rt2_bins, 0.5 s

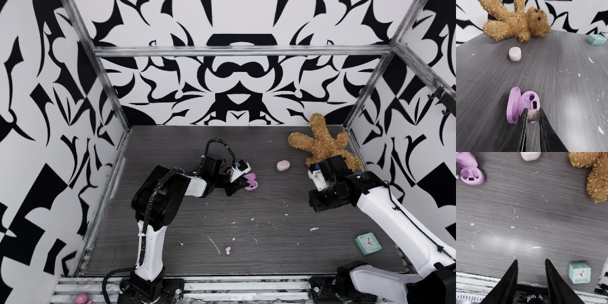R 240 -242 152, 28 4 -96, 22 -98 2, 40. L 378 -14 54, 20 -86 -47, -97 -26 5, 19. Camera -115 73 879, 62 -1 -78, -1 -100 1

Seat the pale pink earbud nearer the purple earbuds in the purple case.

0 128 128 128 128 128 128 147 129 128 119 128 128 128 210
